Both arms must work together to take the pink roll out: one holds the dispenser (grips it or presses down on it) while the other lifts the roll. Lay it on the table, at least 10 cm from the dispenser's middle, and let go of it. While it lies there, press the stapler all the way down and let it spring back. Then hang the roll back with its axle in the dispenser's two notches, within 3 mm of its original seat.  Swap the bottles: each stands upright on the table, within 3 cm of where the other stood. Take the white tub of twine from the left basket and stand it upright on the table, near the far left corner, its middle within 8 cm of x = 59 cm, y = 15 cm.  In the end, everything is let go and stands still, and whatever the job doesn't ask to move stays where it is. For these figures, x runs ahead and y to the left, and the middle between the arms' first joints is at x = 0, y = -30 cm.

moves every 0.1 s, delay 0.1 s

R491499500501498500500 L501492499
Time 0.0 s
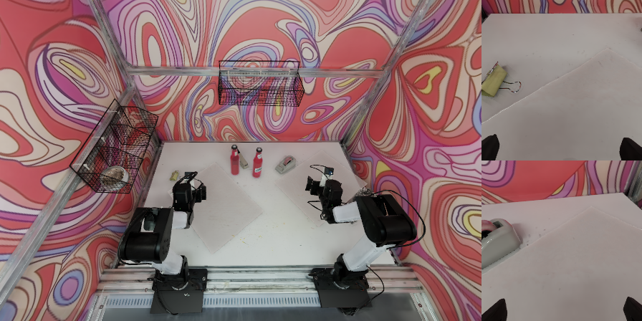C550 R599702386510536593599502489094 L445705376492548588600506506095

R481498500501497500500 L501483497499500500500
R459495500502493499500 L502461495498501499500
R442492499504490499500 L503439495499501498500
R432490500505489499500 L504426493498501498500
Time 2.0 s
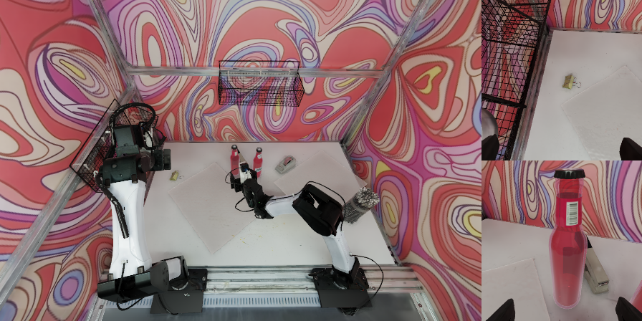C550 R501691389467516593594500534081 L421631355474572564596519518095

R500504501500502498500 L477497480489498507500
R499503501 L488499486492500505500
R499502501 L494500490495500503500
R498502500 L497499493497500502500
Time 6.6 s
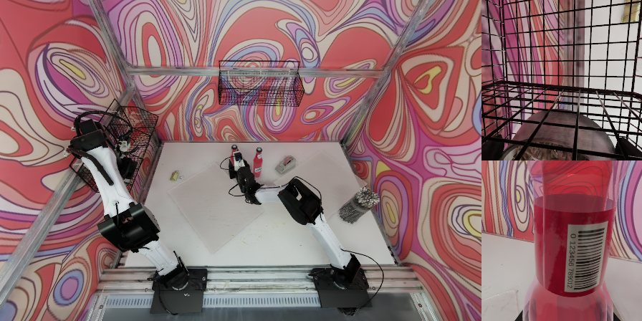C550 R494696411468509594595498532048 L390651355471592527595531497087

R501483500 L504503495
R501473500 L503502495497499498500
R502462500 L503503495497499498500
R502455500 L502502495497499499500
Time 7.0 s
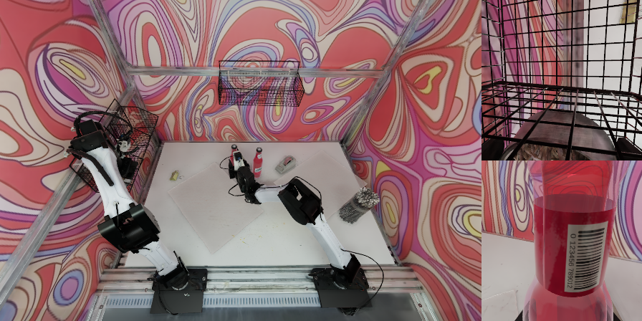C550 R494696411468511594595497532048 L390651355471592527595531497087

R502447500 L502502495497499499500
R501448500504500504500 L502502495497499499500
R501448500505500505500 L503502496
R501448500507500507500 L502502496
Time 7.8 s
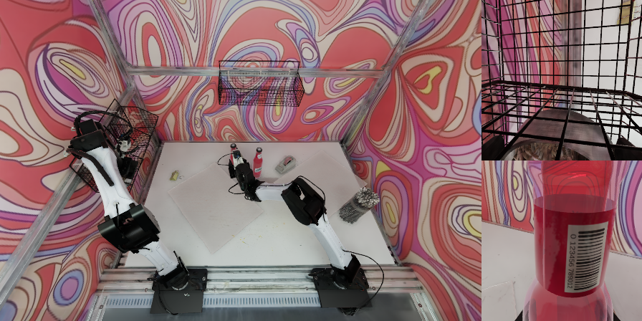C550 R494696411470519593594493532048 L391651355473592528596529497087

R499450501509500509500 L500503497
R499452501509500509500 L500503497
R498458501509500509500 L499503497
R499469501507500507500 L499503497
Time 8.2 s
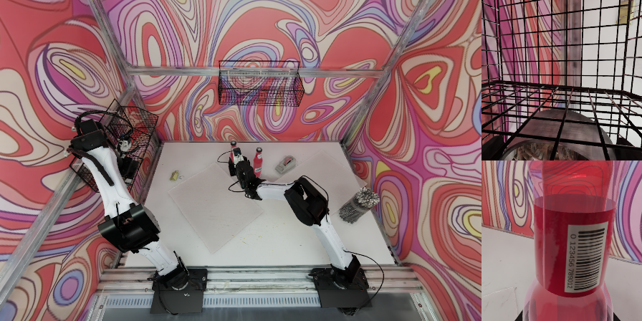C550 R494686411469514594595495532048 L391651355473592527596529497087

R498483502505500505500 L499503497
R499494502503500503500 L499503497
R499499501 L499503497
L499503497
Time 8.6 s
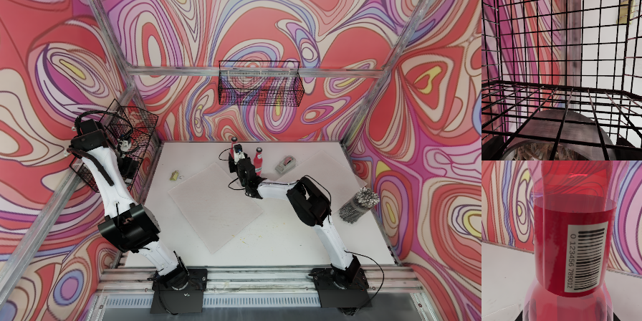C550 R494683411469510594595498532048 L391651355473592527596529497087

R498502501 L499503497
R499504501 L499503497
R499505501 L499503497
R499507500 L499503497
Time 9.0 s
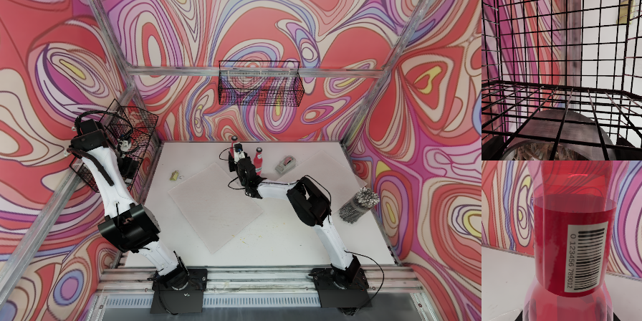C550 R494681411468508595595498532048 L391651355473592527596529497087

R499508500 L499503497
R499508500 L499503497
R500508500 L499503497
R505508493 L499501497
R511508486499499499500 L500498497499500500500
R526508469499498499500 L501492498500500500500
R539505454498496498500 L502485498502501500500
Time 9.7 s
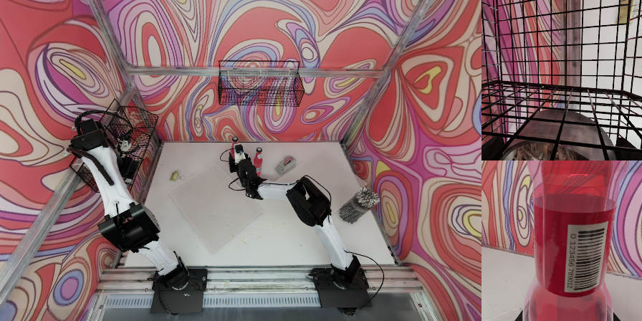C550 R497686408469510594595497532048 L391651355473593527596529497086

R547490443501495501500 L503476498504501501500
R546473439505493505500 L504468498507502503500
R546466444507494508500 L506457497512504505500
R547470448507495507500 L508451496514505507500
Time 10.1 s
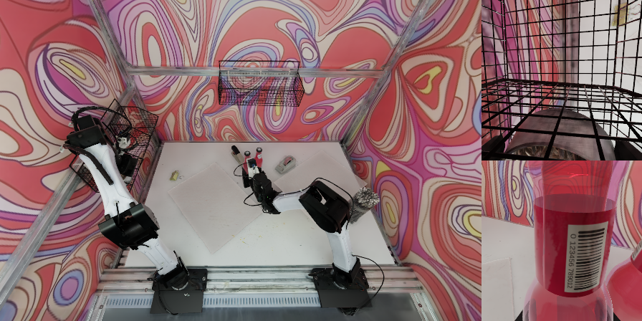C550 R515688390467515593594495534048 L393645355473592530596529497085

R554480468505499506500 L515450496516506507504
R561490485503503503500 L522448496517507508500
R570496504502507502500 L539454503518510507504
R576499514501510501500 L552461512519512506500
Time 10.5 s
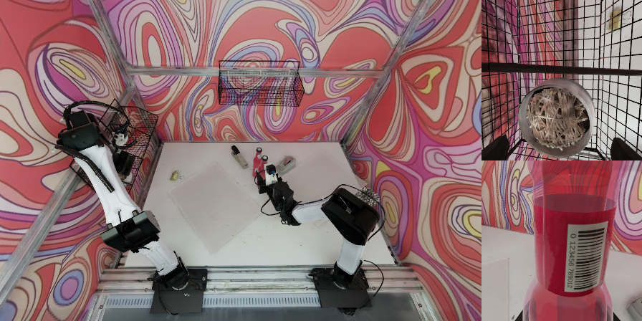C550 R533682385470509595595498531048 L398635349470589534594533497078

R575500516500510500500 L567472519518513504504
R500500500500500500500 L500500500500500500500
R500500500500500500500 L500500500500500500500
R485501495500496500500 L489500503
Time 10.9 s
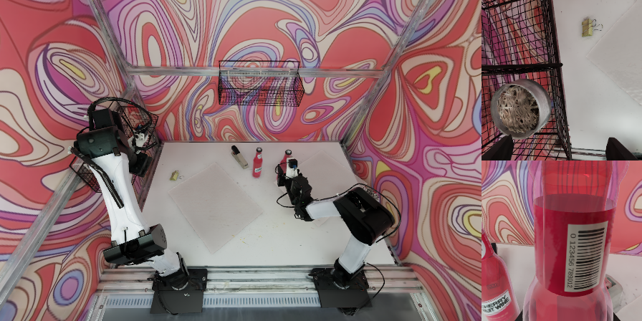C550 R547680390480507598598499520048 L406633347469589535593535493073

R498507498498497499500 L513500506501506499500
R507510500 L514496506504506498500
R504510499 L510496503504504498500
R501509497 L509496503504504498500
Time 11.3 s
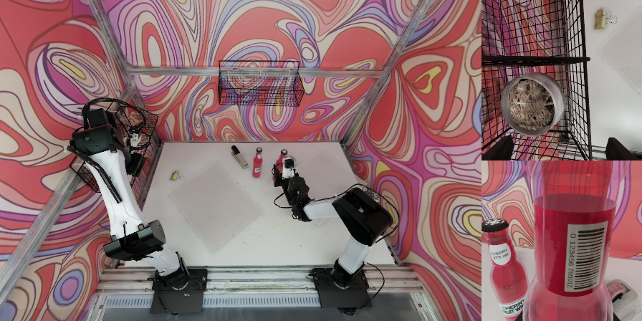C550 R547680390480507598598499520048 L408634348470589534593535491073

R500510497498499499500 L509495503504504498500
R500509497 L508494503504504498500
R500509497 L507495503504504499500
R500509497 L505496503503503499500
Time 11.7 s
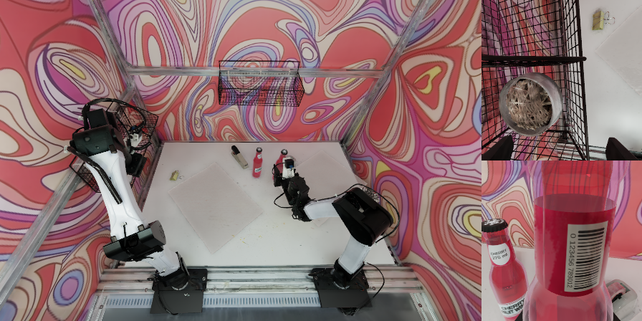C550 R547680390480507598598499520048 L409634348471589536593534490073

R500508498 L503497503503502500500
R500506499 L501499504
R500504500 L499500504
R500503500 L498499505
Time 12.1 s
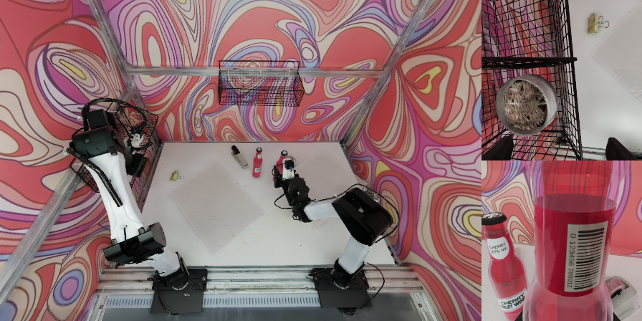C550 R548682390480509598598498520048 L410633348473589537594533489073

L497498505
L497498505
L497498505
L497498505
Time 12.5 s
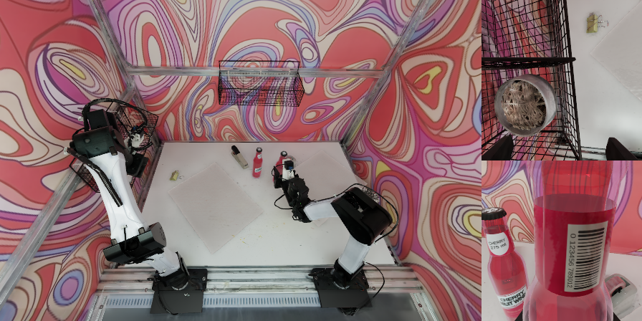C550 R548682390480509598598498521048 L410633348473589537594533489073

L497498505
R508499504500501500500 L493498506502499501514
R516499508500503500500 L489498508
R535499516500506500500 L480498512502497502509
R549499523500509500500 L471498517503496503500
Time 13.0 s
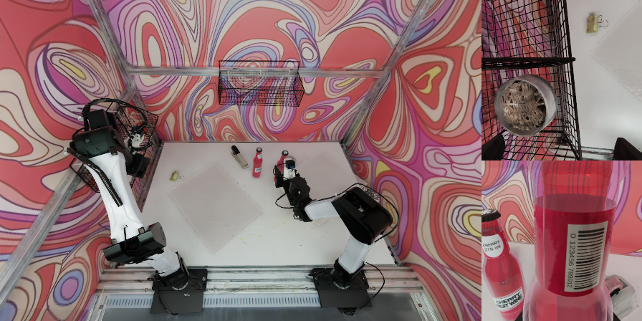C550 R554682393483509598599498517048 L409633348473589537594533489086

R560499528500511500500 L465500518503494503508
R563499531500511500500 L463502519503494503507
R561498533500509500500 L465502520503495504500
R557494537501508500500 L466501520503495504500
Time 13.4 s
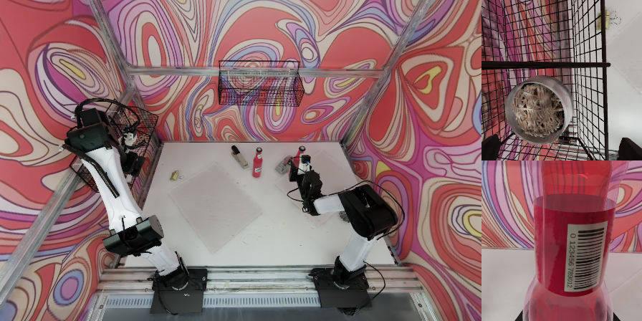C550 R578685402500511599600499501048 L401637351472590532594532493093

R550490544502506500500 L471499519504496505500
R545491549501504500500 L474497517505496505500
R534495557 L479498515505497505500
R526498562 L481495514505498505500
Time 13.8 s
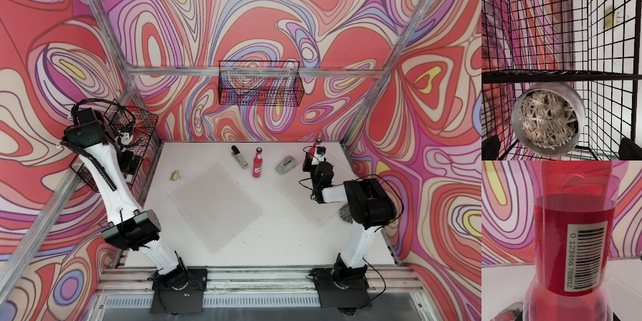C550 R596682418508507599600500492048 L398638352472591531595531494093

R511500568498495499500 L482494514506498506500
R499501570497493499500 L483494514506498506500
R488503566497491499500 L483494514506498505500
R480505562497490499500 L483493513506498505500
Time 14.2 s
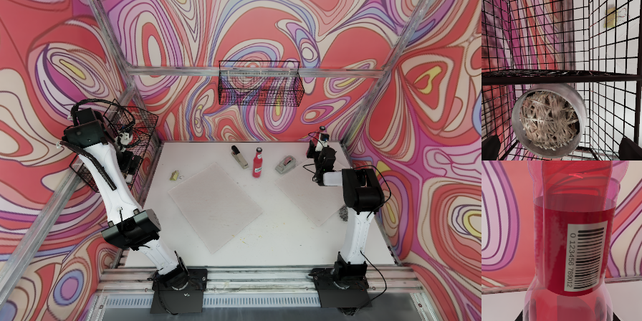C550 R598684441504506600600500496048 L398638352471591531595532494093

R482515544496491499500 L484494513506498505500
R486523529496494499500 L487494512505499505500
R490527513496496499500 L492493510505499504500
R492525507497497499500 L496495506503500502500
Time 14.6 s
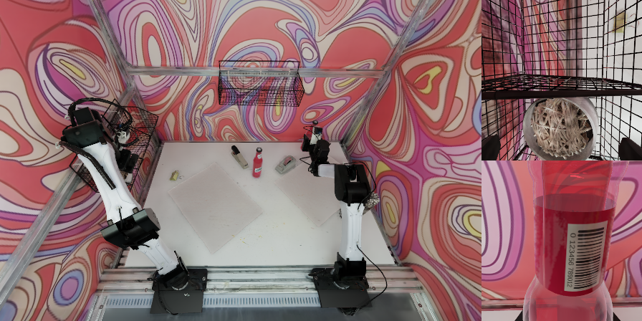C550 R596694449499510599600500501048 L394637355468589534594535497093

R494513505 L498497503
R494500505503498499500 L500498501
R495502505
R495503505
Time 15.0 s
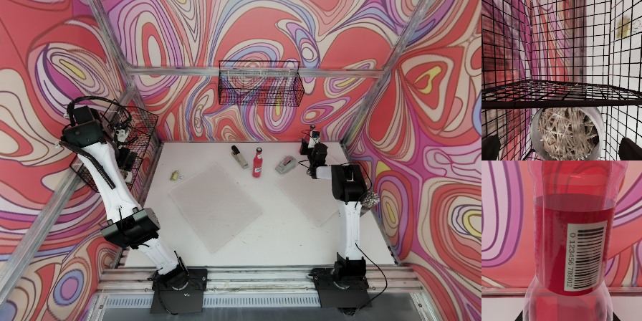C550 R595696449498509600600500502048 L394636355467588535593536497093

R495503504499499499531
R495503504498499499531 L501502499
R496509503495499499519 L501502499
R496526501489499499500
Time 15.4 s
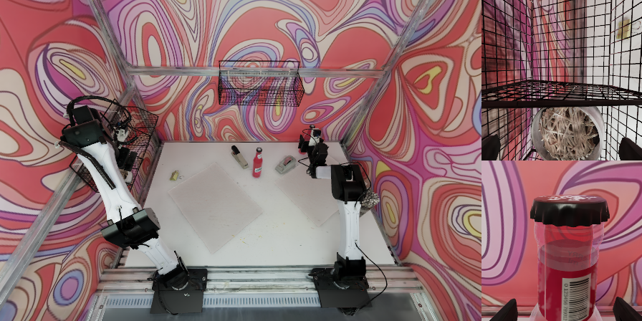C550 R595688451498497600600500502077 L394636355467588535593536497093

R496534500486499499500 L500502499
R496534500486499499500
R496534500486499499500
R496532500487499500500
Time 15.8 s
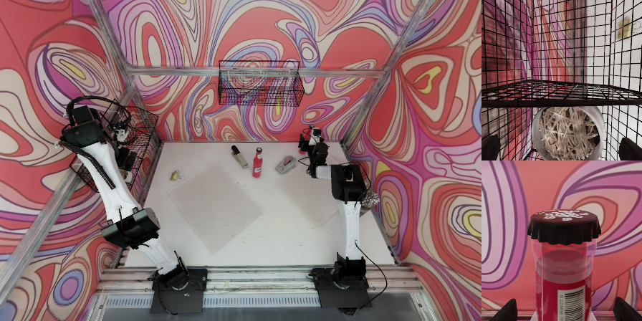C550 R595689451498500600600499502077 L394636355467588535593536498093

R497528500489499500500
R498524500491500500500
R499519500493500500500
R500515500495500500500
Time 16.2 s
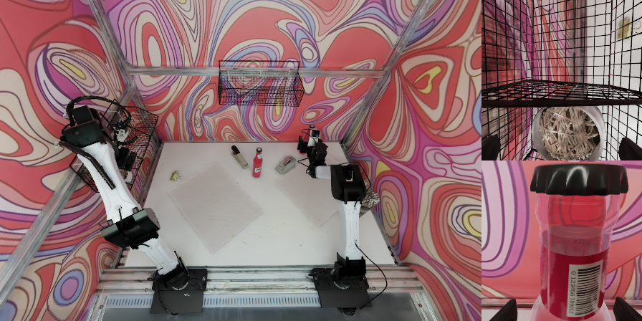C550 R594693450497506600600499503077 L394636355467588535593536497093

R501510500497500500500
R501506500
hold
hold
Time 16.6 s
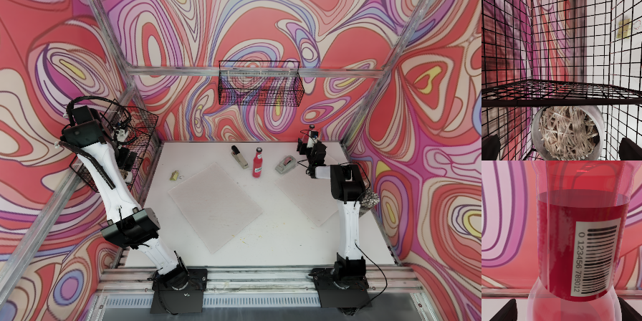C550 R594696450497510600600499503077 L394636355467588535593536497093

R501497500
R501497500
R500497500
R501497500
R501497500
R501497500
R501498500
R501498500
R501497495
R501497489
R501496475 L499503500499499500500
R502493462 L498507500
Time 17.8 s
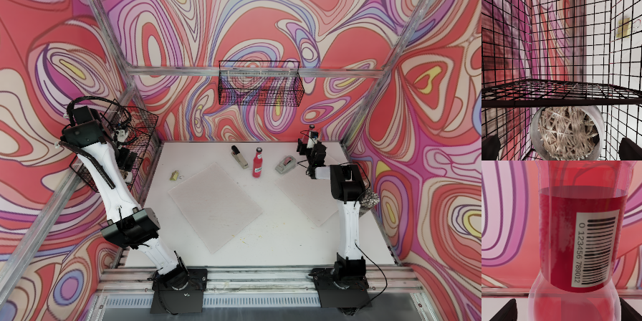C550 R594702446497513599600499503077 L394637355468588534593535497093

R501479452 L497514500497499499500
R500463448506501500500 L495517501497498500500
R489462446507499500500 L493514502498498501500
R478468446506496500500 L492513502499498502500
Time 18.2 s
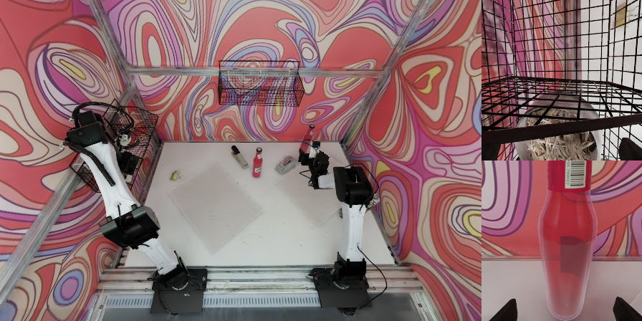C550 R594699429496515599600500504077 L393646355471592526595531495093

R458475451504492500500 L492507503501498502500
R445480455503489500500 L492505503502498502500
R437481458503488500500 L494502502503499502500
R436482459502488500500 L495502503503499501500
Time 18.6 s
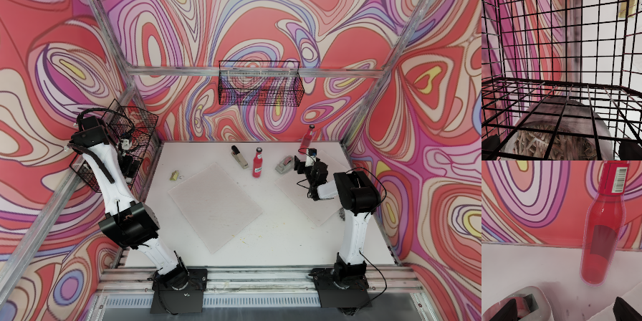C550 R578697416484515598599500516077 L391651355471593523595531496093

R439484459502488500500 L497501501
R442484459501489500500 L499499501503500501500
R444485458501489500500 L500500499503500500500
R443486458500489500500 L500501497
